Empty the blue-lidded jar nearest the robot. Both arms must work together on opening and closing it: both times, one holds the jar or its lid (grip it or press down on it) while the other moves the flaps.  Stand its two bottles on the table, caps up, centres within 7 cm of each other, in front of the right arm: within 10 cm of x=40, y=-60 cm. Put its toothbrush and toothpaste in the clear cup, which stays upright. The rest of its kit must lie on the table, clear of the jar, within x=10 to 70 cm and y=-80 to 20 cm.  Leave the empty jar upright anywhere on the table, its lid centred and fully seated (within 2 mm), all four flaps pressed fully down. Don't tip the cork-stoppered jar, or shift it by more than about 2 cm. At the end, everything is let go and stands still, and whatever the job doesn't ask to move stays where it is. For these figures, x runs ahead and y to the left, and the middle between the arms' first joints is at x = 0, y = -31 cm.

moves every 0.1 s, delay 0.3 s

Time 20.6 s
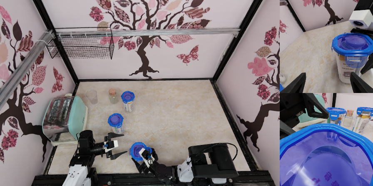C550 R495697314426519565565495576076 L480685319594520529522529407079

R506493518502512505490 L498498502
R507493517502512505490 L498498503
R509493516502512505490 L498498504
R511493516502511505490 L506498502495503501492
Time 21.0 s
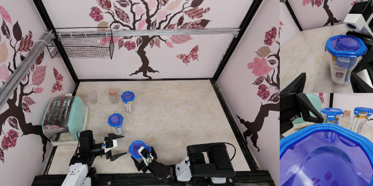C550 R494697316428518567568495573076 L480686318595519526521522405079

R512493516501511505490 L513498500490509501492
R512493516501511505490 L517498500489511501500
R512493515501511504490 L517496502491511501500
R511493515502510504490 L511495502497507501500
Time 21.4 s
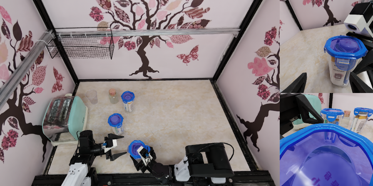C550 R494697316429518568568495573076 L481686318595520524520518404074

R510493513502509504490 L506493504501503501500
R507493509501507504490 L503493504503501501500
R504494504501504503490 L502495503
R502494502 L502495503
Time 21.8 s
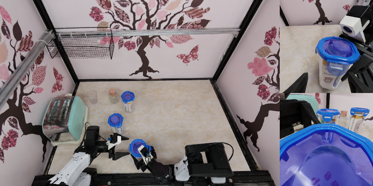C550 R495697318432517571572496570076 L485687317597523511510504401072

R500495500 L501495504503500501500
R499497499 L501496504503500501500
R499498499 L500499502
hold
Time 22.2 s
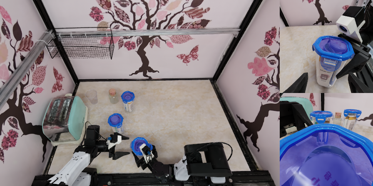C550 R497696320436515575575497565076 L486686317597522510509505401072

hold
hold
hold
hold
